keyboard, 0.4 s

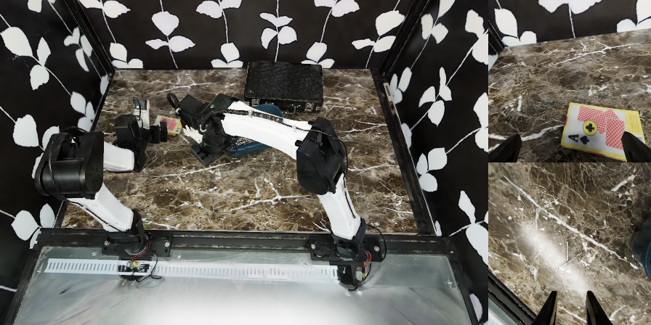R -123 718 424, -24 97 7, 70 12 70, 24. L -342 761 606, -1 40 92, 99 12 -4, 95. Camera 842, -2 87 50, 100 2 0

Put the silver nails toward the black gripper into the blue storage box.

R> a7 f60 s10 k5 e15 l10
